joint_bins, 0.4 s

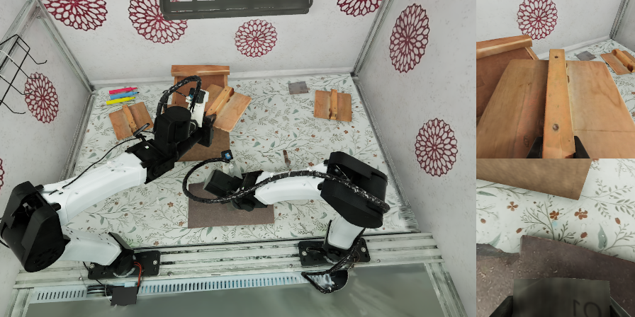R joints 65 95 50 -20 29 47, 221 -16 59, 63 15 -77, 22 -97 -1, 63. L joints -43 79 53 4 -14 -6, 339 34 249, 82 -46 -34, -49 -87 0, 19. Camera -186 -29 861, 53 -2 -85, -6 -100 -2

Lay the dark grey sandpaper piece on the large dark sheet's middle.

129 136 127 137 128 129 156 127 128 128 128 128 128 0
